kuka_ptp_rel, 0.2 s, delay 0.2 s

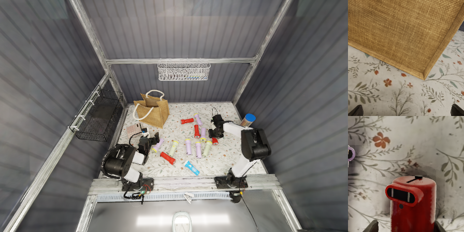R joints 7 99 57 -34 1 6, 337 -262 25, 23 1 -97, 3 -100 -1, 49. L joints -14 88 9 60 -4 -19, 340 234 75, 93 -16 -32, -6 -96 28, 85. Camera -133 62 875, 63 0 -77, -2 -100 -1

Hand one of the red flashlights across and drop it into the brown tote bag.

R: PTP_REL {A1 0.18, A2 -0.01, A3 -0.11, A4 -0.10, A5 0.18, A6 0.55}
R: GRIP(19.4)
L: PTP_REL {A1 -3.92, A2 1.11, A3 2.33, A4 1.38, A5 6.42, A6 -5.25}
L: GRIP(60.8)
